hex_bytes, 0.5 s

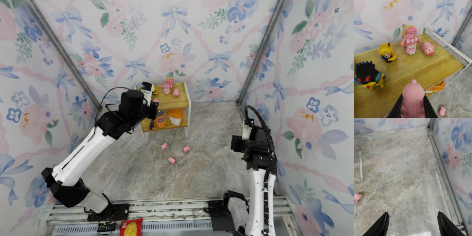R 286 633 356, 10 71 70, 99 0 -15, 64. L -122 492 478, 34 43 84, 93 0 -37, 25. Camera 892, -3 78 62, 100 3 0

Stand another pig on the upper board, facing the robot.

8008008008008008004CE9307E3AB7A97867696C2C
